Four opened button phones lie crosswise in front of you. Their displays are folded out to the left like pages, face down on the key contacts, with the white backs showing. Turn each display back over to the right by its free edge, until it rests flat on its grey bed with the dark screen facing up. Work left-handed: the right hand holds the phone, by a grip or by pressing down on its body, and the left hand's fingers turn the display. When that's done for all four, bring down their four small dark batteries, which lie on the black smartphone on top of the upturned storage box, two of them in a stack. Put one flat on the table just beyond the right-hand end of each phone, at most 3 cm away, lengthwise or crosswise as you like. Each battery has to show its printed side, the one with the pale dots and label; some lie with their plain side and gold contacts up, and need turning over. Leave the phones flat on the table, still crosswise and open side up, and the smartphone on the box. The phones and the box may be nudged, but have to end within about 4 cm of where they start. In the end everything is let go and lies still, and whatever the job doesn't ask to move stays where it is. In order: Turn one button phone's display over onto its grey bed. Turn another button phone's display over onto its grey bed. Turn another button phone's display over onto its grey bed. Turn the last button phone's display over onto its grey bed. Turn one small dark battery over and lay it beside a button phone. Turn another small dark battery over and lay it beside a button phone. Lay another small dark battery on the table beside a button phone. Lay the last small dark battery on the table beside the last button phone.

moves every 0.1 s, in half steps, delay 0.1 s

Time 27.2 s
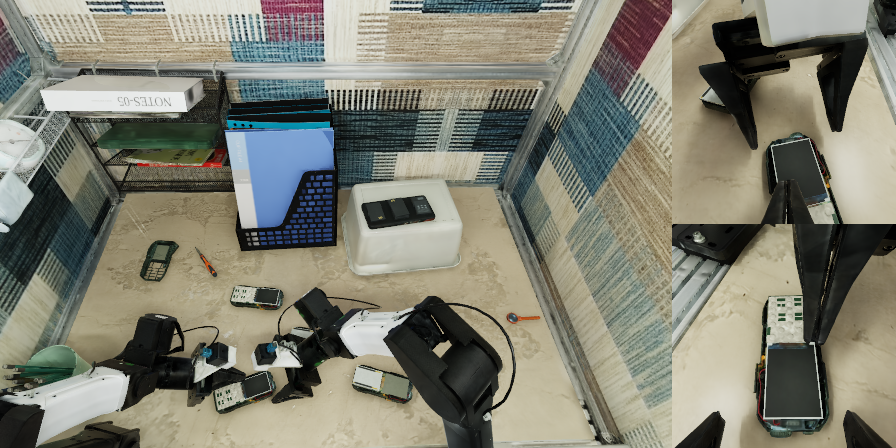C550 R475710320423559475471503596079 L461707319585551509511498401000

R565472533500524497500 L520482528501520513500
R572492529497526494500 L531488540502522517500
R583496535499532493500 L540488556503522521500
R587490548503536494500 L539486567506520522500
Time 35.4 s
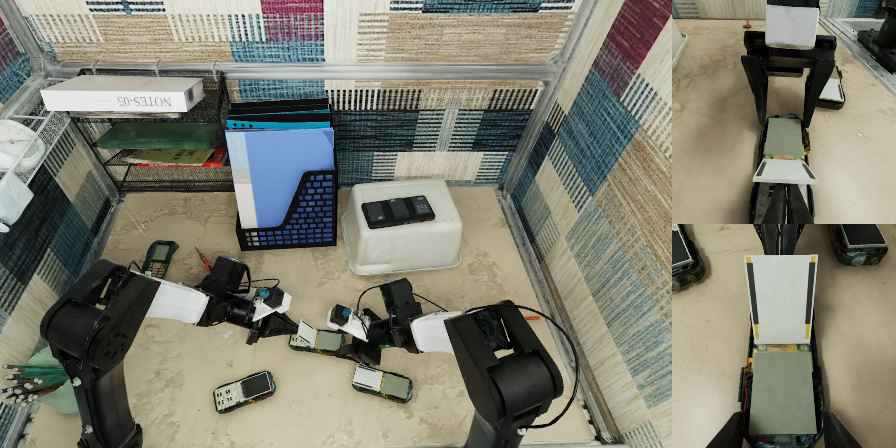C550 R508717340424564512518503598053 L488706343592536485486494401000

L558490498509500510500
L561492501512498522500
L553506511512496519500
L540518515509494513500
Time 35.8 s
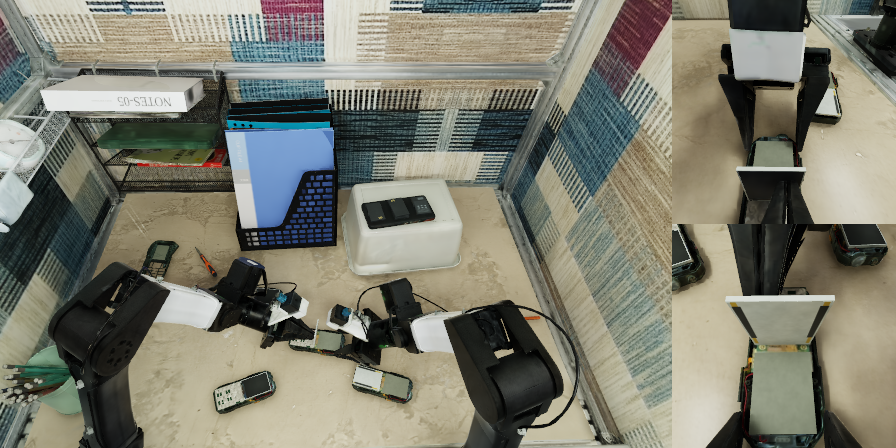C550 R508717340424564512518503598053 L497705339590540482482495402000

L525530515507494507500
L520532516507494505500
L519522518510494502500
L520512516513496499500
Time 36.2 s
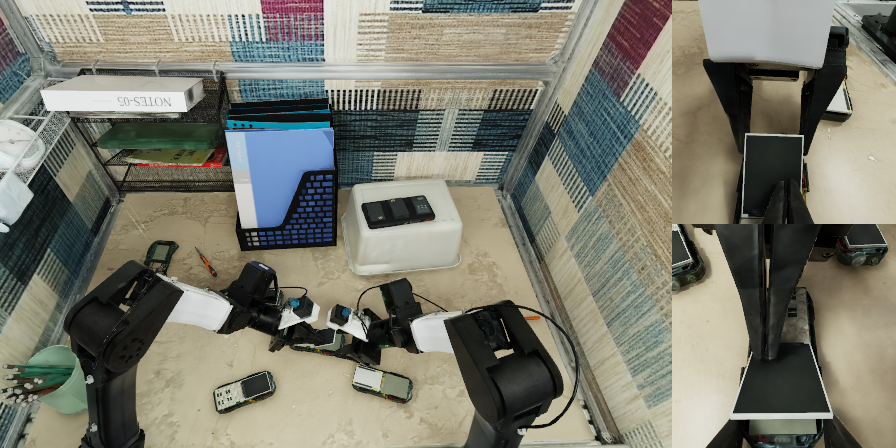C550 R508717340424564512518503598053 L499711339588544482484492402000

L519504515513498499500
L518506514510498499500
L516508512510498499500
L516512512510498499500
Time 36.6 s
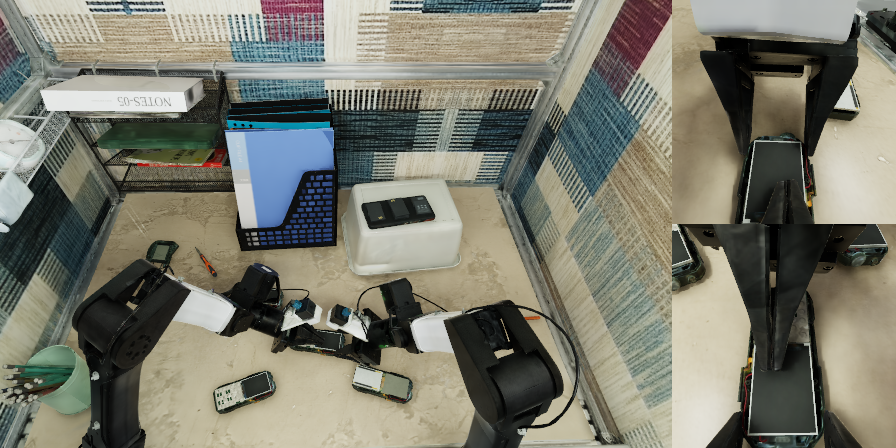C550 R508717340424564512518503598053 L500713340589543483484494401000

L515516511508498500500
L514516509507496502500
L510516508505496506500
L508516506504496507500
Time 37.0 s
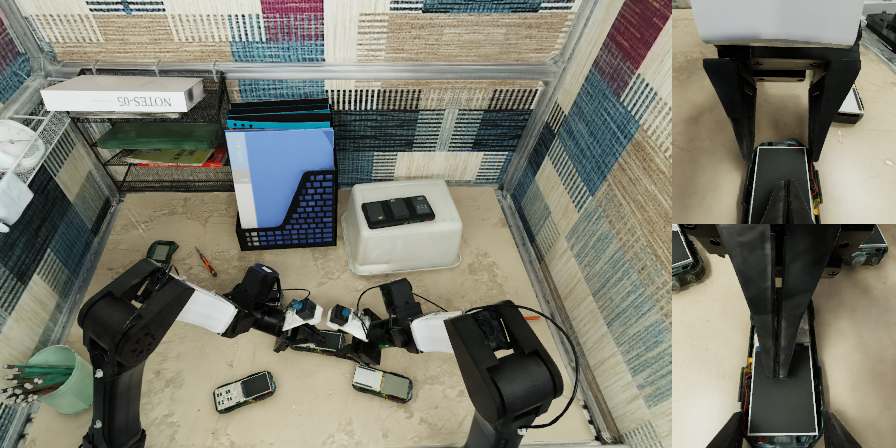C550 R508717340424564512518503598053 L501713340590541483483496401000

L505516506504496507500
L505516506504496507500
L505516506504496507500
L505516506504496507500
L504514504503496506500
